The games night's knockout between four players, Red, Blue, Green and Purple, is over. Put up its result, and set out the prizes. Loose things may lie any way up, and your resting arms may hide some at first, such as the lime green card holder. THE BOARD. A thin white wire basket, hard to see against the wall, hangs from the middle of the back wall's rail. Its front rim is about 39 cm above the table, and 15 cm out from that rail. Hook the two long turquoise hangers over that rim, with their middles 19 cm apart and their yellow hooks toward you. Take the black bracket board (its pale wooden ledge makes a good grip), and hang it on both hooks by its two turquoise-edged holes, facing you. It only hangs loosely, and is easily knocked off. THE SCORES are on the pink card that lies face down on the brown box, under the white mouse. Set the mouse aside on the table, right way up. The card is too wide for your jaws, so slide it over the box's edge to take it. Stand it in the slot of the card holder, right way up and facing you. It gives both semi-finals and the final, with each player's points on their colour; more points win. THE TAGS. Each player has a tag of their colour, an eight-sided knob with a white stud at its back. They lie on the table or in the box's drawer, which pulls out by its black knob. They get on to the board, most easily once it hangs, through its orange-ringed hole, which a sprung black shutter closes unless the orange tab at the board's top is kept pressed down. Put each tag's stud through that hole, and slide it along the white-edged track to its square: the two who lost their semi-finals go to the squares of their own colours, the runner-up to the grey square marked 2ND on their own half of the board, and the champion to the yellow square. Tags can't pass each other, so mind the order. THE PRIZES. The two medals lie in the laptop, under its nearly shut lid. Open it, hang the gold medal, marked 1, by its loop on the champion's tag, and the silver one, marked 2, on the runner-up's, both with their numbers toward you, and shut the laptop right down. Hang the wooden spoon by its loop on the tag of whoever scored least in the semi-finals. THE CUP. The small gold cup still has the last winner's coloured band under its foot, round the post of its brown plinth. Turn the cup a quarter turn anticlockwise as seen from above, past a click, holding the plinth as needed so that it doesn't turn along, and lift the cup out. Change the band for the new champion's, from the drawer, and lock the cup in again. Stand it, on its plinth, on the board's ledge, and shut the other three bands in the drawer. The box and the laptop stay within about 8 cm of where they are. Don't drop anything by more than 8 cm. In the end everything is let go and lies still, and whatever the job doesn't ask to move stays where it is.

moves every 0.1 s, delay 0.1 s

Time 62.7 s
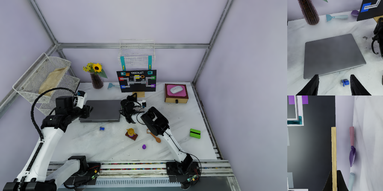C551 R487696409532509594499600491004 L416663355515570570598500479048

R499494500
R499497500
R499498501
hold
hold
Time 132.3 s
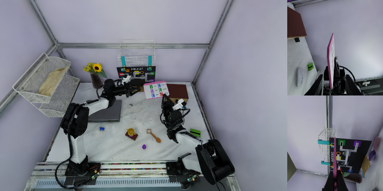C551 R536659376486492599508599509004 L496653386599494510496402480032

R524538482474506440497
R525536483473503440497
R524528483474501443497
R526519481475498447497
R526513479476495449497
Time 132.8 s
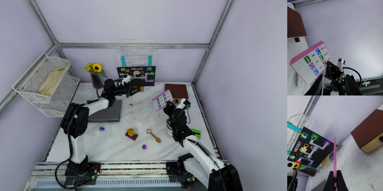C551 R547669367497528596572568483004 L496653386599494510496402480032

R527512477476492451497
R526512476475489452497
R525512475474486454497
R524510474473483456497
R523509474471479459497
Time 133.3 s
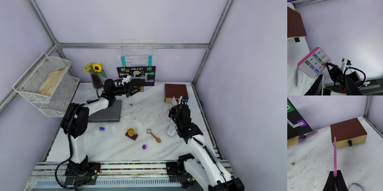C551 R558671359510553584597511481004 L496653386599494510496402480032

R523510474470477461497
R522511473468473464497
R521511472467471467497
R521510472467467471497
R520510471466465474497
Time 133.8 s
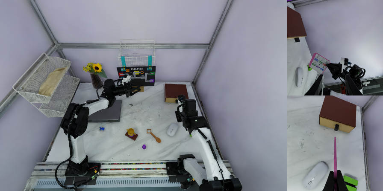C551 R568673353518574565595469509004 L496653386599494510496402480032

R520510471466462478497
R519510470465460481497
R519510471466458486497
R519510470466456490497
R519511472468456496497
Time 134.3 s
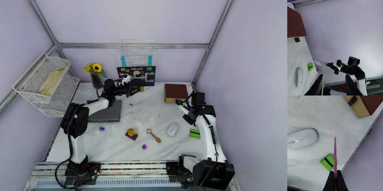C551 R580677346518592535567463564004 L496653386599494510496402480032

R518511474469456500497
R517516483474463504497
R515520492479470506497
R505524489484481507497
R496524485488488507497
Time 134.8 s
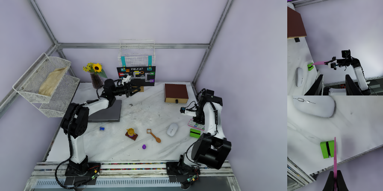C551 R590686344508599510536488593004 L496653386599494510496402480032

R492514485493494505497
R492508487494497505497
R494502491496499504497
R494500492497500503497
R494500492497501503497
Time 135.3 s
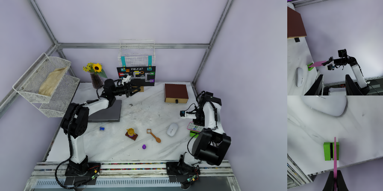C551 R589689343506600507530492595004 L496653386599494510496402480032

R495500491497501503497
R495500491496501503497
R495500492497501503497
R496500493497501502497
R498500496
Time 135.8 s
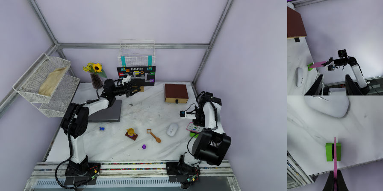C551 R588690341504600505531495595004 L496653386599494510496402480032

R499500498
hold
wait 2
R501503501
R501506501
R501506501
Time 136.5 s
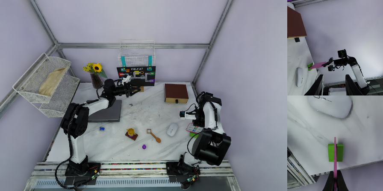C551 R587690340503600503531496595004 L496653386599494510496402480032

R501508502
R500500500
hold
hold
hold
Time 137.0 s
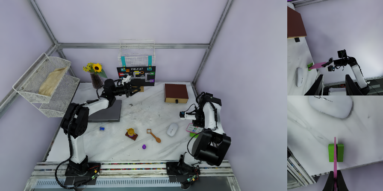C551 R587690340503600503531496595004 L496653386599494510496402480032

R500494500
R500487500
R500487500
R501489501
R501493503
R501495504
R502495505
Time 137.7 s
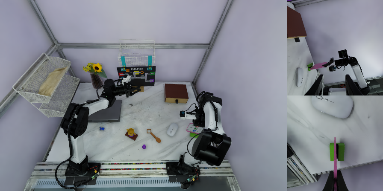C551 R587688339503600502531497595004 L496653386599494510496402480032

R502495505
R502496505
R502496505
R502496505
R501497504
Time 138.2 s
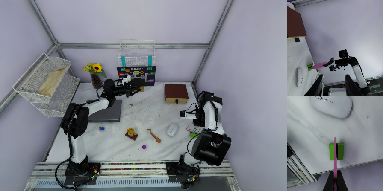C551 R587687340503600504531496595004 L496653386599494510496402480032

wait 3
R501503500
R501506500
R500506500
R500508500
R500511500
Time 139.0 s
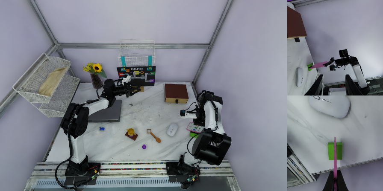C551 R587687341503600504531496595004 L496653386599494510496402480032

R500514499
R500515499
R500512500
R500512501
R500512501
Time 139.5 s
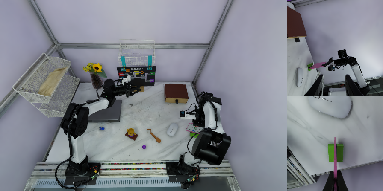C551 R587690341503600503531496595004 L496653386599494510496402480032

R500515500
R500515500
R500512500
R500512500
R501513500
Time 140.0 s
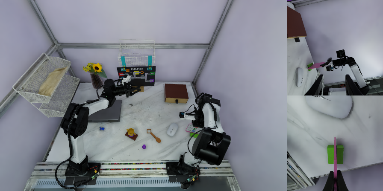C551 R587693341503600503531496595004 L496653386599494510496402480032

R500512499
R500509500
R500500500
hold
hold
hold
R500503500
R500505500
R500507500
R500509500
R500509500
R500509500
R500509500
R500509500
R500509499
R500500500
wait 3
R500502500
R500505500
R500507500
R500509500
R500509500
R500509500
R500508500
R500509500
R500509500
R500508500
R500509500
R500509500
R500511500
R500513500
R500515500
R500517500
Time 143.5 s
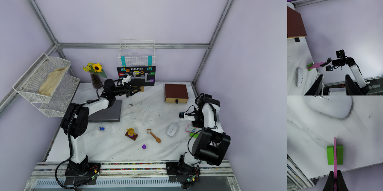C551 R587693340503600504532495595004 L496653386599494510496402480032

R500517500
R500500500500500500497
hold
R500499501
hold
R500502501
R500504501
R500506501
R500508501
R500508501
R500508501
R500508501
R500508501
R500508501
R500508501
R500508501
R500508501
R500510501
R500512501
R500514501
R500516501
